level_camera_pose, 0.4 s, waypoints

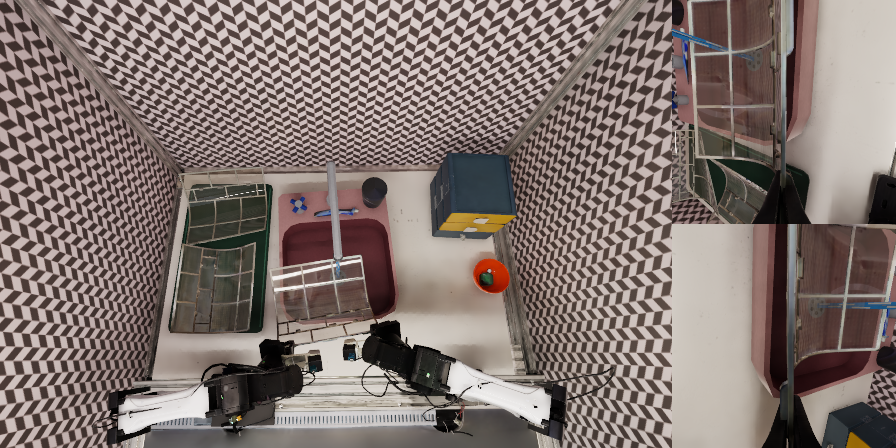R 98 961 59, -30 83 47, -12 -52 84, 0. L -122 943 19, 29 81 51, 12 50 -86, 0. Camera 1150, 0 94 35, 100 0 0
R525740265470583547488448584000 L470736255529581551512550414000

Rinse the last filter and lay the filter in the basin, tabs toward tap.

R544742265473584546491450586000 L488736259533581548505550413000
